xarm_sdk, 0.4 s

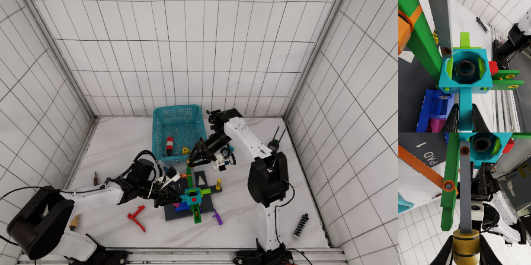R 291 -32 227, -38 77 -52, -89 -15 43, 27. L 198 18 107, -9 -88 -47, -85 -18 50, 14. Camera -123 -60 886, 65 0 -76, 0 -100 0
right.set_servo_cartesian([291.0, -31.5, 226.6, 140.5, 47.9, -111.6])
right.set_gripper_position(247)
left.set_servo_cartesian([197.7, 18.1, 107.3, 133.1, -47.1, -40.3])
left.set_gripper_position(125)

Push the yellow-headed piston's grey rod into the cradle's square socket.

right.set_servo_cartesian([278.7, -29.0, 229.1, 130.7, 48.6, -119.3])
right.set_gripper_position(132)
left.set_servo_cartesian([197.7, 17.9, 107.5, 133.3, -47.2, -40.4])
left.set_gripper_position(0)
